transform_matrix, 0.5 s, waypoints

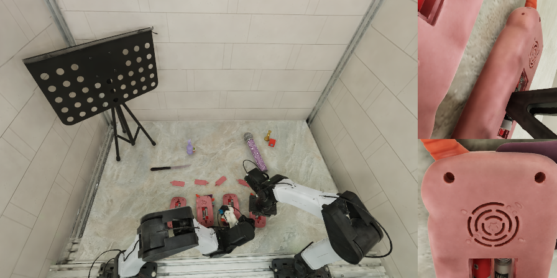R 207 -186 35, 2 -2 -100, -17 -99 1, 17. L 170 -152 32, 55 -64 -53, 35 -40 85, 0. Camera -106 53 902, 63 -4 -78, -3 -100 3
right matrix: 0.985 -0.169 0.018 0.207 -0.169 -0.985 -0.018 -0.186 0.021 0.015 -1.000 0.035; gripper: 0.017
left matrix: 0.757 0.346 0.555 0.170 0.654 -0.395 -0.645 -0.152 -0.004 0.851 -0.526 0.032; gripper: 0.000

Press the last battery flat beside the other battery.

right matrix: 0.985 -0.172 -0.005 0.198 -0.172 -0.985 -0.002 -0.181 -0.004 0.003 -1.000 0.063; gripper: 0.000
left matrix: 0.757 0.350 0.551 0.170 0.653 -0.414 -0.634 -0.149 0.006 0.840 -0.542 0.029
